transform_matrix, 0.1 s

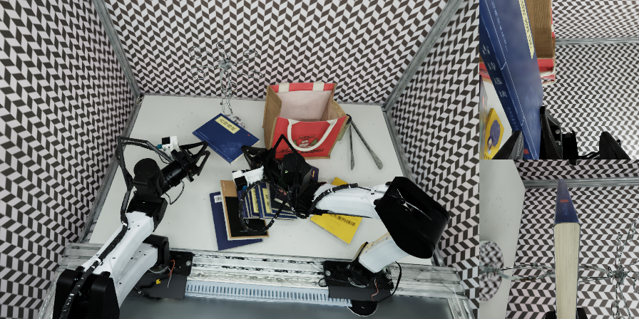R 295 54 216, 65 75 -7, 6 4 100, 9. L 270 173 247, 73 -68 3, -4 0 100, 46. Camera -170 45 867, 55 3 -83, 6 -100 0
right matrix: -0.755 0.064 0.652 0.295 0.655 0.043 0.754 0.054 0.020 0.997 -0.074 0.216; gripper: 0.009
left matrix: 0.677 -0.043 0.734 0.270 0.735 0.002 -0.678 0.173 0.028 0.999 0.033 0.247; gripper: 0.046

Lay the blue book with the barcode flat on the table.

right matrix: -0.768 0.003 0.641 0.294 0.641 0.006 0.768 0.057 -0.001 1.000 -0.006 0.235; gripper: 0.000
left matrix: 0.646 -0.002 0.763 0.276 0.763 -0.004 -0.646 0.178 0.005 1.000 -0.001 0.237
